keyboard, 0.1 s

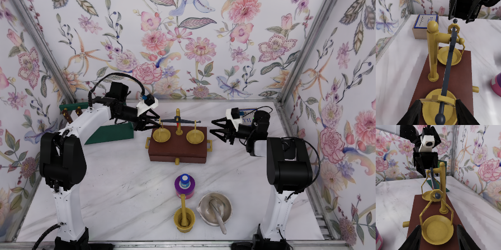R 103 690 568, -97 2 24, 24 0 97, 45. L -126 683 592, 85 51 13, 16 -1 -99, 44. Camera 865, 0 77 64, 100 0 0

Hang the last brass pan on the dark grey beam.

L> a2 r1
